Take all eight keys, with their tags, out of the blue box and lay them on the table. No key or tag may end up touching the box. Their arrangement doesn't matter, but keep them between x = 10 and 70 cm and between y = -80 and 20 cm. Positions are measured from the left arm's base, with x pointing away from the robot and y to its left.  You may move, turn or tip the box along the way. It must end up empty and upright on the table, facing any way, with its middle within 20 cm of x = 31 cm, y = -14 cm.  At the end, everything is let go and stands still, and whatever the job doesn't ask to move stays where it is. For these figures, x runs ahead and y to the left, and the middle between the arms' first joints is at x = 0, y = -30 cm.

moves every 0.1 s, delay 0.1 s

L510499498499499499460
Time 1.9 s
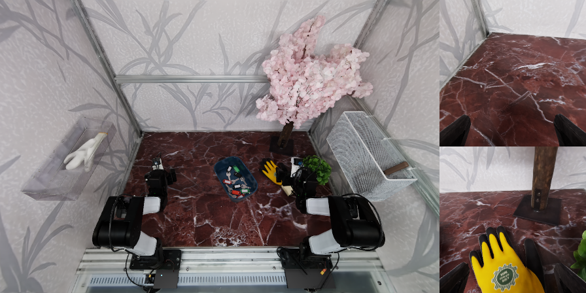C550 R584699378488534593599508510088 L424701377474541587596505527088

L521498495498499497460
L532497492497497496476
L537493490497495494500
L533491491497493494500
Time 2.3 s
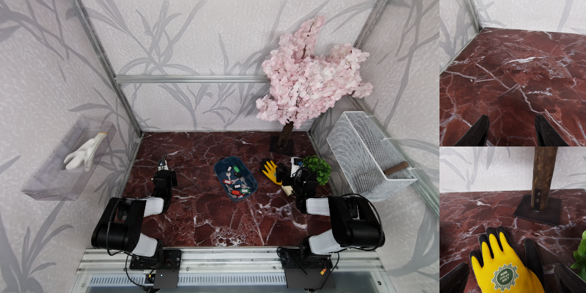C550 R584699378488534593599508510088 L433702375477544587597504524047

L531491490497491494500
L530493488496489494500
L529495487495489495500
L529495487495489495500
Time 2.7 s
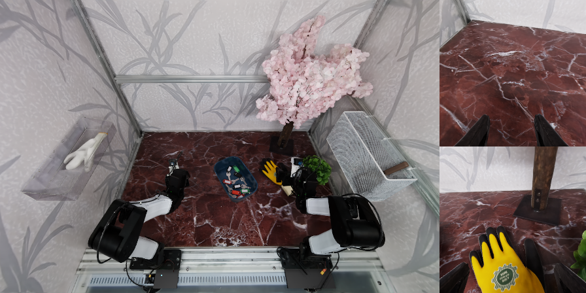C550 R584699378488534593599508510088 L448701373479549585597499525046

L528496487495489495500
L528498486495489495500
L528501485494489496500
L528503485494489497500
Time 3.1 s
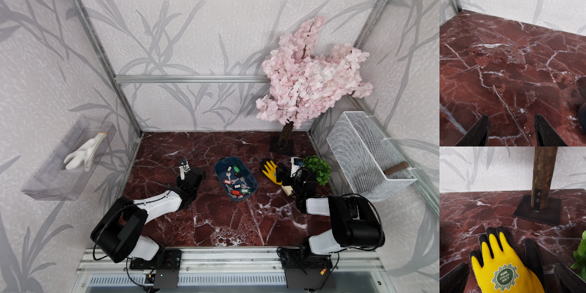C550 R584699378488534593599508510088 L462698370480554582595492529046

L527502485494490497500
L528502486494490497500
L528501486494490497500
L528501486495490498500
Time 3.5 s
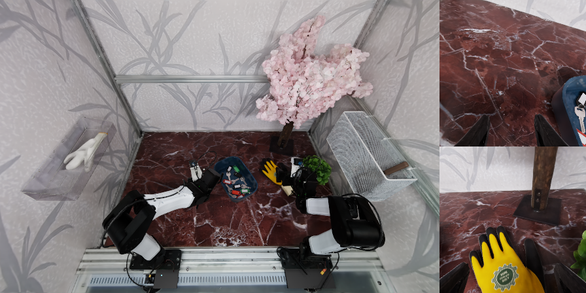C550 R584699378488534593599508510088 L475698367480560578594488533046

L528502486495491498500
L527503486495491499500
L525502488495491499500
L514501491496492501500
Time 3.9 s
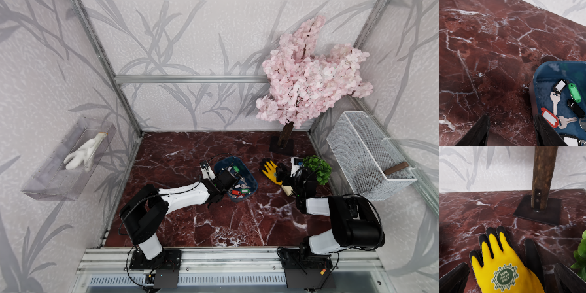C550 R584699378488534593599508510088 L489699363481565574591484537046

L508501492497493502500
L506502492497494502500
L509503493497495502500
L509502494498496502500
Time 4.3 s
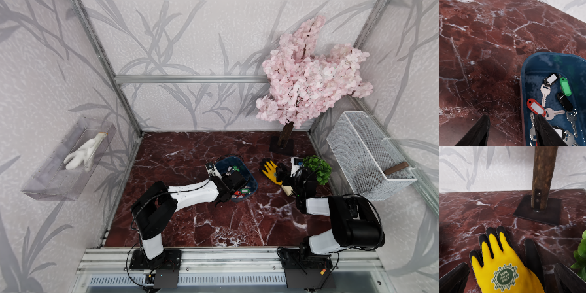C550 R584699378488534593599508510088 L496699362480568571589482542046

L507502495498497503500
L504502496498497503500
L503502496498498503500
L503502496498498503500
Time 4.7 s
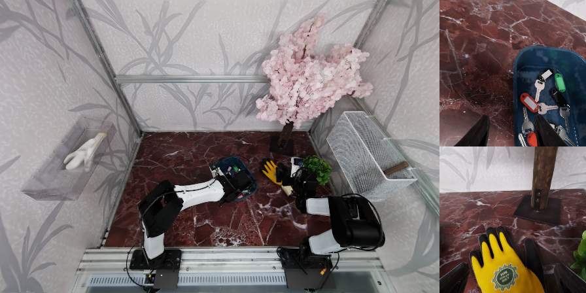C550 R584699378488534593599508510088 L500699361480569570588481544046

L504502496498498503500
L504502496498498502500
L501502496498499503500
L498502497498499503500
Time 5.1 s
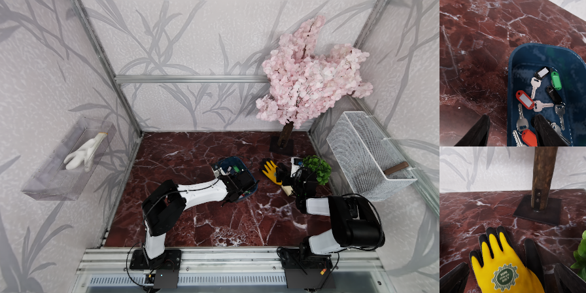C550 R584699378488534593599508510088 L502699361480569569587480545046

L497502497498499504500
L497501498498499504500
L497502498498499504500
L497502498499500503500
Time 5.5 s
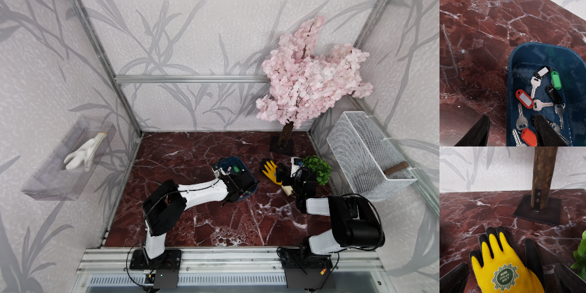C550 R584699378488534593599508510088 L502699361480570569587480546046

L497502498499500503500
L497501498
L498501499
hold
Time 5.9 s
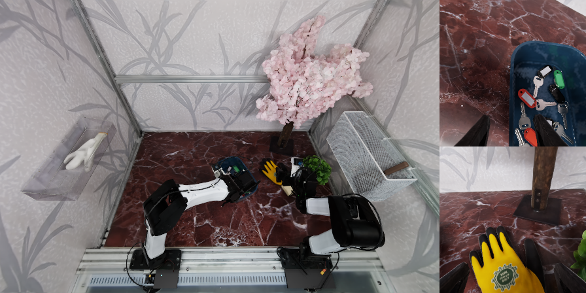C550 R584699378488534593599508510088 L502700360478570568587483546046

hold
L500498501
L500498501
L500498501
L501498501
L500498501
L500498501
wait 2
L499507504
L499515507
L499515506
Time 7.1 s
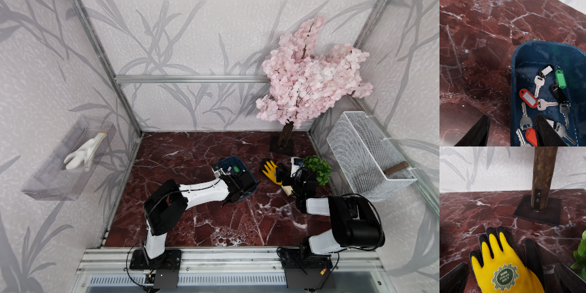C550 R584699378488534593599508510088 L502700360478570568587484546046

L498521505
L495522505
L494522506
L493521506
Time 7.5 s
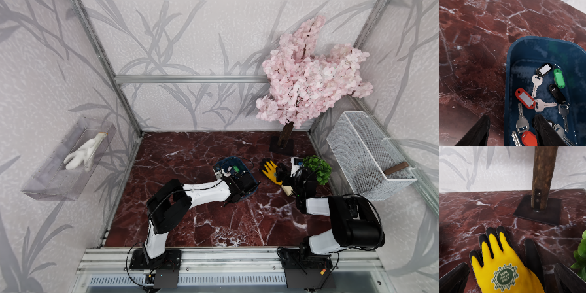C550 R584699378488534593599508510088 L504704361479569569587481545046

L493518506
L494517505
L494517504498502502500
L493517504498502502500
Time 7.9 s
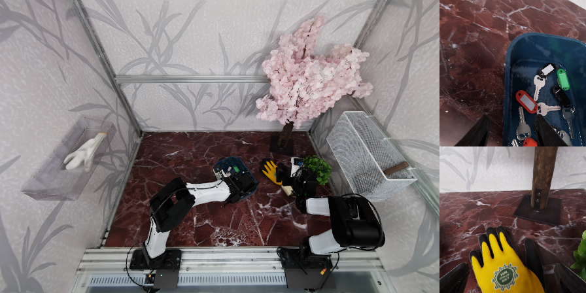C550 R584699378488534593599508510088 L503707363479569569587481545046

L493517503498501502500
L494514502498501502500
L495512501498501502500
L494510500498501502500
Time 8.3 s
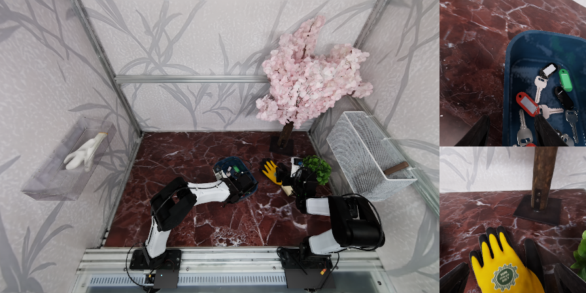C550 R584699378488534593599508510088 L503709364480569570587481545046

L493510500497501502500
L493510499497501503500
L493510499497501503500
L494509499497500502500
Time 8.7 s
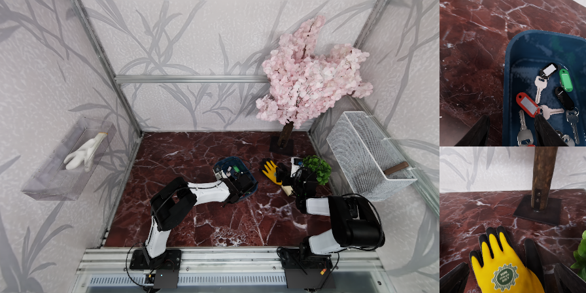C550 R584699378488534593599508510088 L503710364479569570588481544046

L497506499
L499503499
L501501499
L501501499
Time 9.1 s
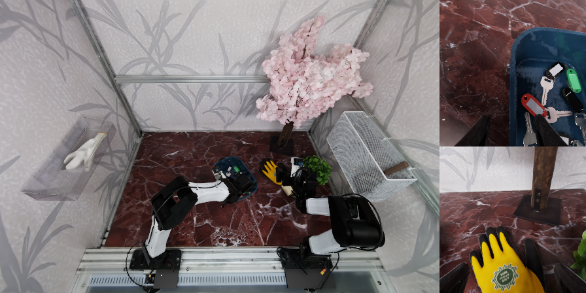C550 R584699378488534593599508510088 L502712364478569569588484545046

hold
hold
hold
L499500500500500500460
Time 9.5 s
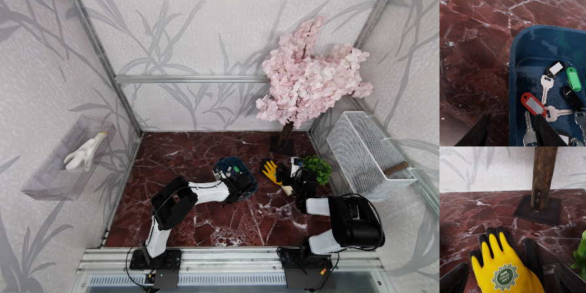C550 R584699378488534593599508510088 L502712364479570568588483545046

L500500500500500500460
L499500500500500500474
L499500500500500500494
L499500500500500501495
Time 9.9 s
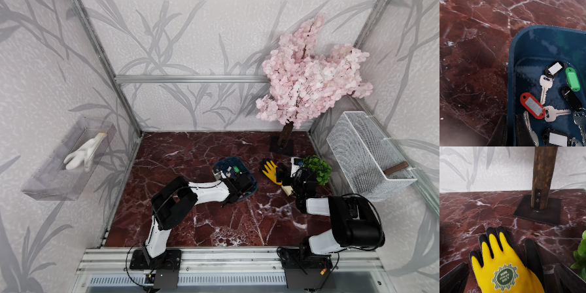C550 R584699378488534593599508510088 L502712364479570568588483545005

L499500499500500501495
L499495500
L500489500
L499482500
L500475500
L500476500
L501478500
